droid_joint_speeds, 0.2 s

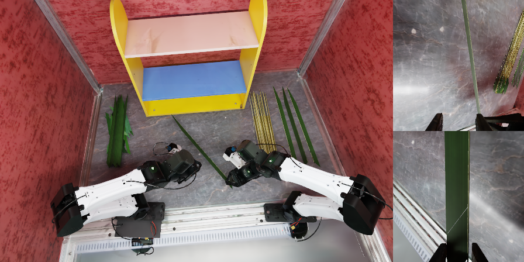R joints 51 68 38 -35 -26 24, 109 -64 82, -9 56 -83, 50 -69 -52, 21. L joints -59 55 33 -27 -6 -88, 155 74 113, 41 -51 -75, 35 -67 65, 30. Camera -150 47 968, 48 3 -88, 1 -100 -2

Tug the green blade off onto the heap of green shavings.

[-0.21, -0.01, -0.01, 0.07, -0.14, -0.22, 1.00, -0.25, 0.17, -0.08, 0.40, -0.27, -0.22, 0.66]
